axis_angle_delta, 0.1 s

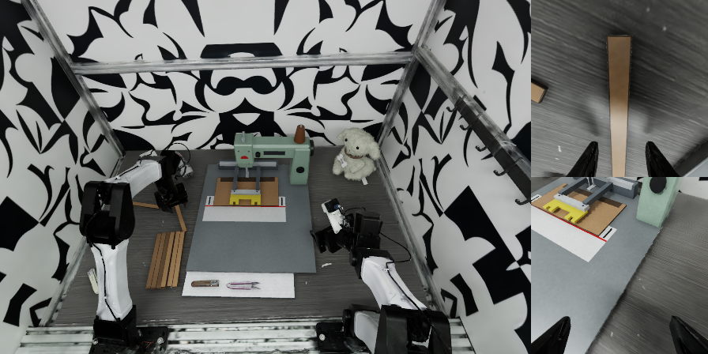R 295 -261 105, 71 39 -59, 48 -88 0, 89. L 434 257 24, 3 0 -100, 42 -91 1, 41. Camera -132 -77 875, 64 0 -77, -2 -100 -2

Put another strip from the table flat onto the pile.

right position: 0.0 0.0 0.0; rotation: -0.07 -1.00 -0.03 0.1; gripper: 9.0
left position: -0.7 -0.1 -1.1; rotation: -0.22 0.98 0.00 2.1; gripper: 4.2
